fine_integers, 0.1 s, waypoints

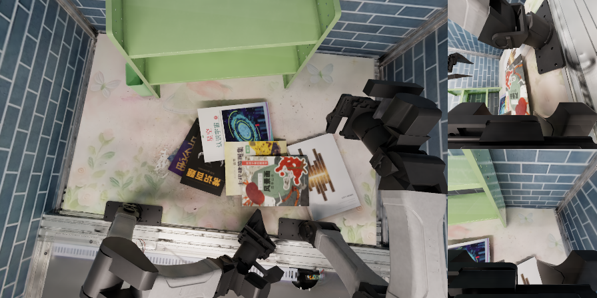R 336 -305 212, 73 0 -69, 0 -100 0, 73. L 43 -111 64, 70 -55 -45, -50 9 -86, 49. Camera 144 1 756, 15 1 -99, 9 -100 0
33617,-30478,21235,28814,-34,12421,7282,4278,-11129,6390,-13122,20389,-14050,4944

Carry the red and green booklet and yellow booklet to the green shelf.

33613,-30478,21228,28816,-34,12417,7282,4787,-9906,4570,-12636,20512,-13301,4984
